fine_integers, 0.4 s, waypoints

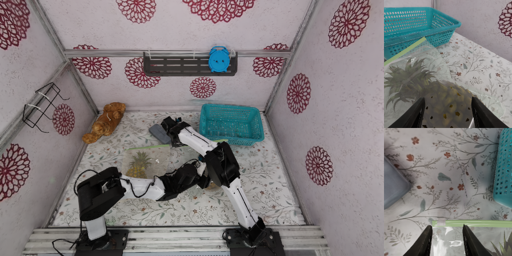R 452 -25 76, 49 -13 -86, 6 -98 18, 40. L 256 -148 126, 57 -73 -37, -74 -65 14, 61. Camera -133 -62 883, 64 -1 -76, -1 -100 0
45216,-2462,7612,28824,1549,7443,3988,25627,-14816,12560,20603,-8149,12903,6104

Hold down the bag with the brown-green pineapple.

45149,-2062,7428,28755,1516,7385,3850,26119,-15327,13394,20440,-7745,13183,6104
